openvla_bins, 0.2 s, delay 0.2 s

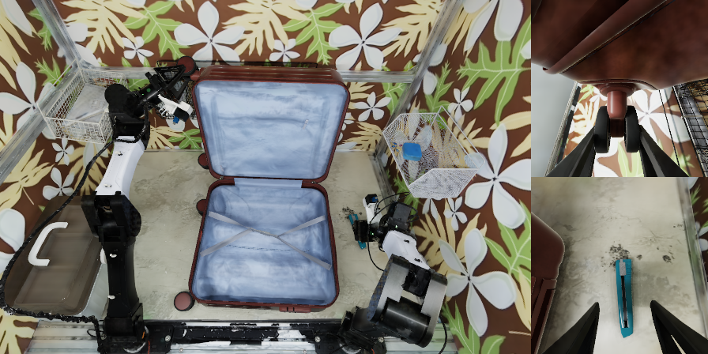R 340 172 926, -7 2 100, 100 -6 7, 62. L -233 -295 760, 80 -60 7, 0 12 99, 46. Camera 899, 1 -62 -79

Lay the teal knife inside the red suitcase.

128 131 136 128 128 128 174 128 128 128 128 128 128 108
